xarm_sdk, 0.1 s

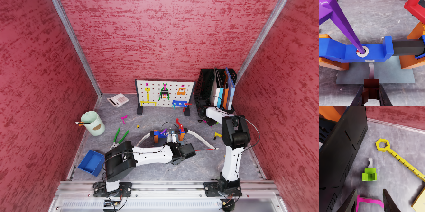R 432 -360 53, 23 -67 -70, -95 -32 -1, 38. L 232 -14 97, 72 7 -69, 8 -100 -2, 23. Camera -111 64 879, 63 -2 -77, -1 -100 2
right.set_servo_cartesian([431.5, -359.7, 53.4, -179.5, -45.4, -71.9])
right.set_gripper_position(333)
left.set_servo_cartesian([232.4, -13.6, 97.1, -178.5, -46.5, 3.5])
left.set_gripper_position(206)

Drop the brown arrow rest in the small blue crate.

right.set_servo_cartesian([431.4, -359.9, 53.5, -179.5, -45.4, -71.9])
right.set_gripper_position(339)
left.set_servo_cartesian([228.2, -12.0, 98.2, -178.9, -46.5, 3.9])
left.set_gripper_position(0)
